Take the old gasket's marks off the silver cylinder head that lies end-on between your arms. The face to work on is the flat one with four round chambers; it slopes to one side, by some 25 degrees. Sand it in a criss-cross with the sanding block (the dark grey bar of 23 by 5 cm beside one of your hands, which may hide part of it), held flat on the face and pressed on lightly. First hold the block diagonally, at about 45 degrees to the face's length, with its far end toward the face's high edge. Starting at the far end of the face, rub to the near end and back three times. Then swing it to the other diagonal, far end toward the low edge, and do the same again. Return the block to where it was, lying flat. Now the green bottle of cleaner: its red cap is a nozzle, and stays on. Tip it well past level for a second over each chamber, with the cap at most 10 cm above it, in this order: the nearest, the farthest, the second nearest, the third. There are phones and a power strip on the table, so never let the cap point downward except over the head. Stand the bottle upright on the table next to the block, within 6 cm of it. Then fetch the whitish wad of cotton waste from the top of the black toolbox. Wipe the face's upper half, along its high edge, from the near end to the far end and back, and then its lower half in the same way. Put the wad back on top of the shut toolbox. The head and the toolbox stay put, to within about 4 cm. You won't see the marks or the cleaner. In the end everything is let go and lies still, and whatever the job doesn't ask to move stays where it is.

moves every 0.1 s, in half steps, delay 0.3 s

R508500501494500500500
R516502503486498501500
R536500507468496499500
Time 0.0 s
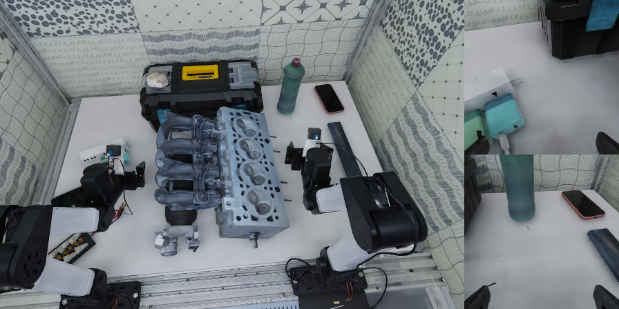C558 R559688380511533594599496490088 L416693366506544590599504491088

R549494514456494501500
R557500515440488501500
R558524503424484502500
R555550488409480503500
R552564476403480504500
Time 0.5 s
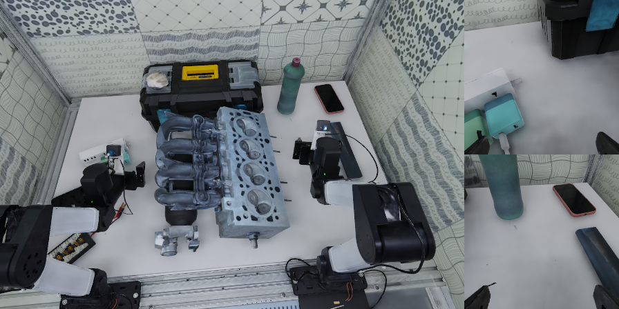C558 R567685383513543589599495488088 L416693366506544590599504491088

R549576468399478506495
R549576462399480508495
R549568460401480508492
R550562456403482508495
R548554452409482509493
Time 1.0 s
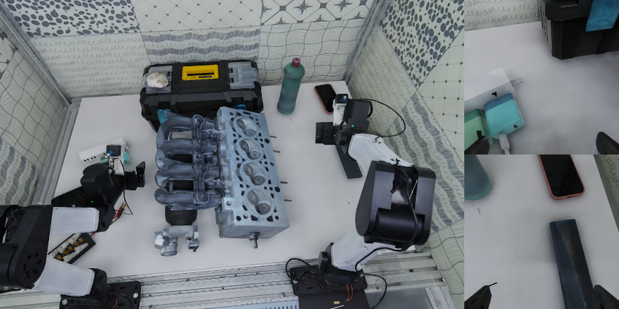C558 R583685390510577563599491495085 L416693366506544590599504491088

R546550447411484509495
R533540440425486508495
R519530439437490507500
R501520436455492507500
R494510447467494505500
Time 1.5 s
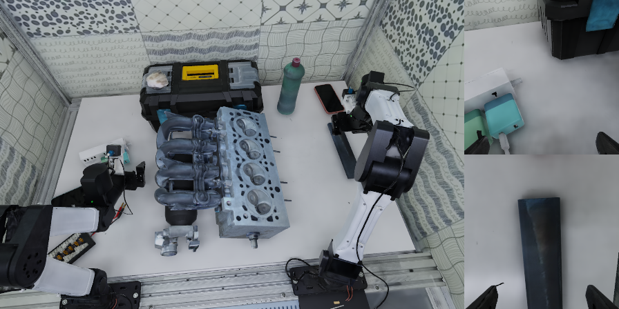C558 R597693394505597523600494505074 L416693366506544590599504491088

R493508455478496504500
R497506468484496503500
R498506476486496503500
R498506478488498503500
R499506482490498503500
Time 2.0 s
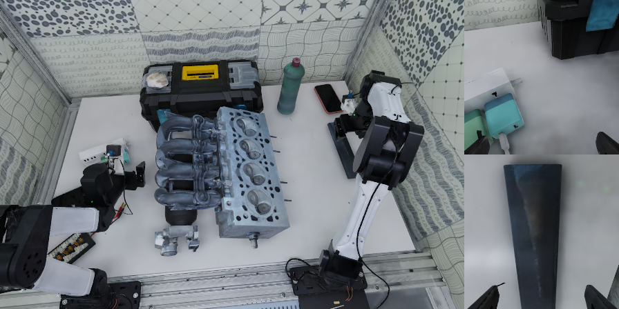C558 R598695389503600506600497509072 L416693366506544590599504491088

R501508488492500501500
R501506492
hold
hold
hold
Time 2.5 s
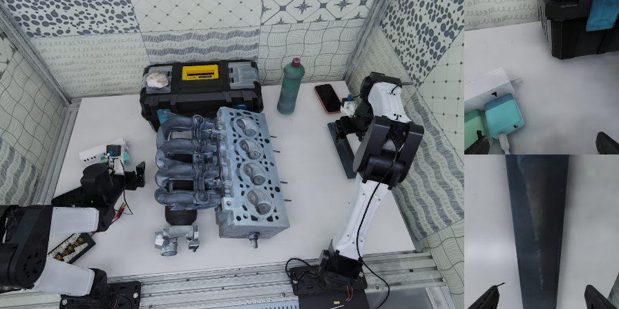C558 R598696387502600501599498510072 L416693366506544590599504491088

hold
R500506502
R498514500
R498526500
R496538498
R496542498502500500495
R498542500504502500495
R498536504
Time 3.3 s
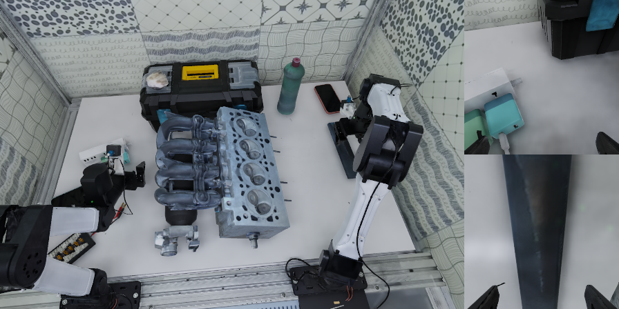C558 R598698386501600499599499510072 L416693366506544590599504491088

R498530506
R499518508
R500510506
R500506506
R498506504
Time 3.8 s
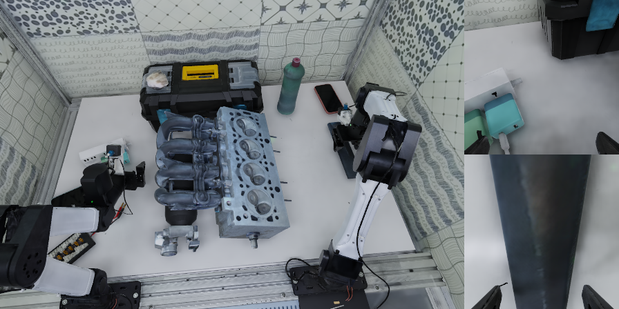C558 R598705384501600499599499510068 L416693366506544590599504491088

R498506502
R498506500
R496504500
hold
hold
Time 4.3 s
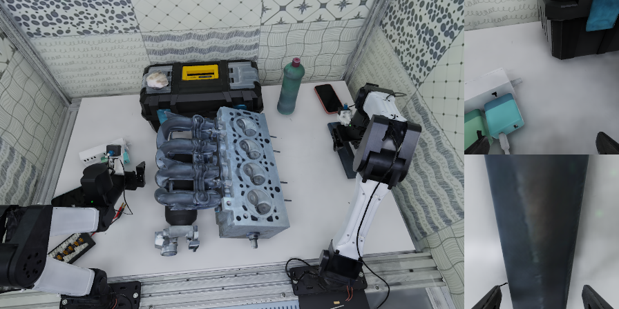C558 R598705385502600500599498510068 L416693366506544590599504491088

R498496502
R498496502
R500496500
R500496500
R500496500
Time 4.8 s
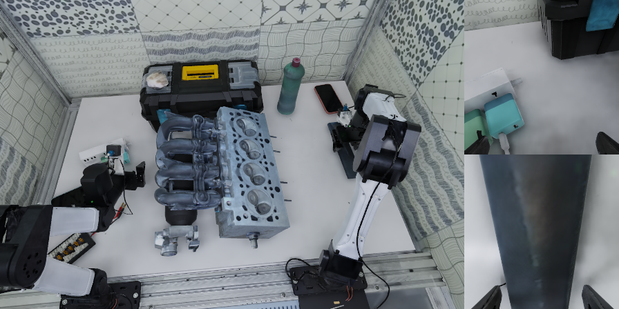C558 R598706385502600500600498509068 L416693366506544590599504491088

R498496500
R498496500
R498496500
R500496502
R500496502
R500496502
R500496502
R500496502
R500496502
R500496502
R500496500
R500494500500500498494
R500492500500500498494
R500492500500500500460
R502492500500500498460
R502492500500500498460
R502492500500500498460
R504492500500500498460
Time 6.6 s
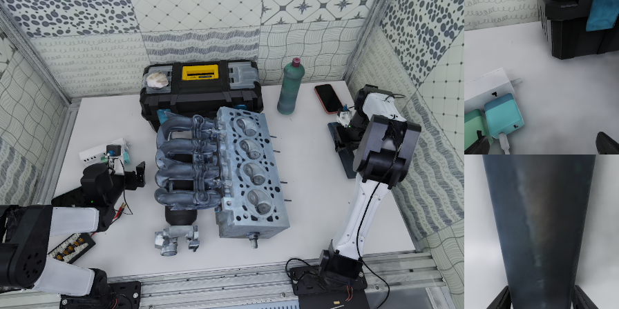C558 R598706385501600500600499509050 L416693366506544590599504491088

R500480500502498500490
R494468498504496500490
R482432495508488505490
R471398492513482509490
R446370492519472514490
R426356494523464518490
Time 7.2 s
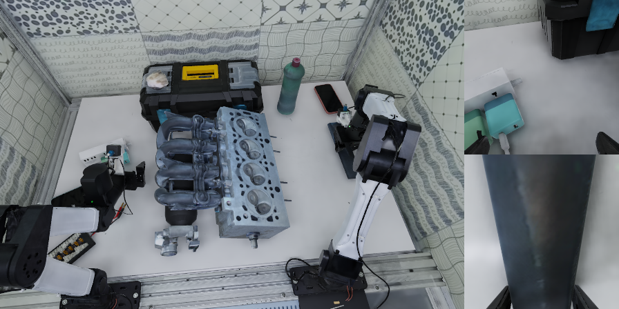C558 R598706384501600499600499509050 L416693366506544590599504491088

R396370494523458520490
R374390492518454524490
R358418489514454525490
R350436488510454527490
R350446490508456527490
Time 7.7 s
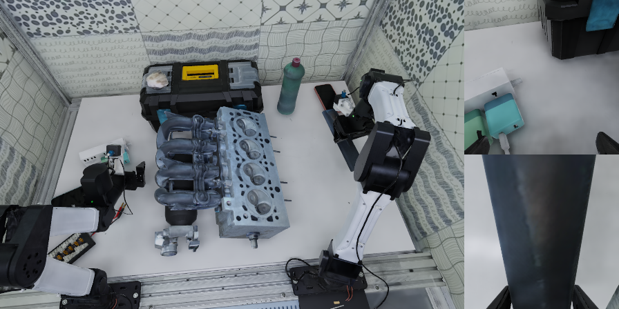C558 R587684382494599508597504525050 L416693366506544590599504491088

R350446490510456527490
R352442490510458527490
R352436492514458527490
R356436497514460527490
R358442499512462527490
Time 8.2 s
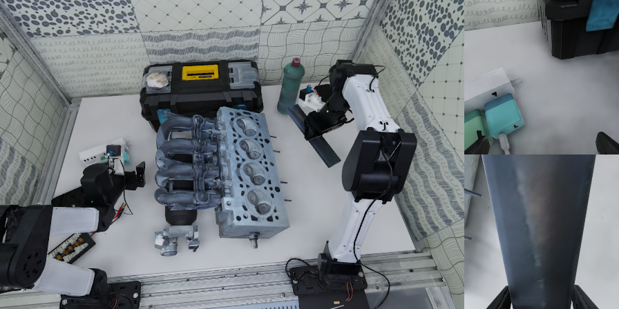C558 R559676379479598505584515551050 L416693366506544590599504491088

R367454506508468527490
R373470512502472524490
R384498521494478522490
R393518528489484517490
R414524525489490515490
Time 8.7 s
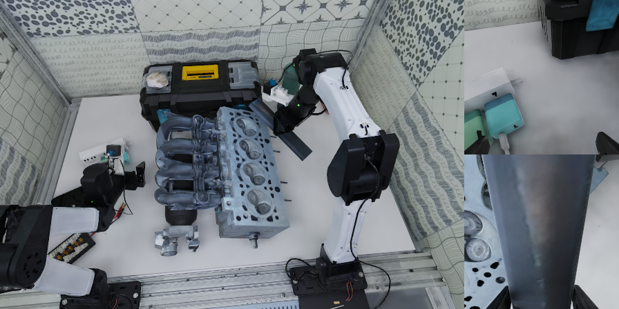C558 R533665378468595505567519571050 L416693366506544590599504491088

R432518521491494513490
R455508510493498511490
R469502508495500512490
R478502504495500512490
R478504504495500512490
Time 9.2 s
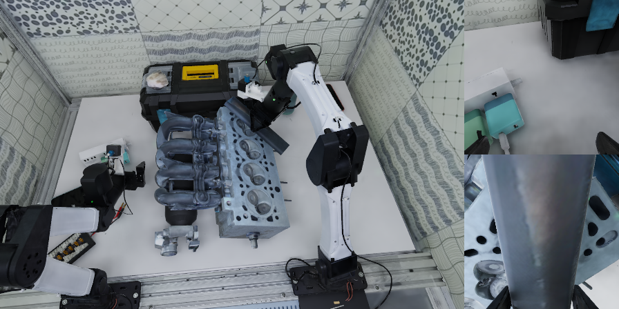C558 R518667382464593499559524577050 L416693366506544590599504491088

R477504506497500512490
R477506508497498512490
R481506509499498510490
R485504507500498506490
R492500503
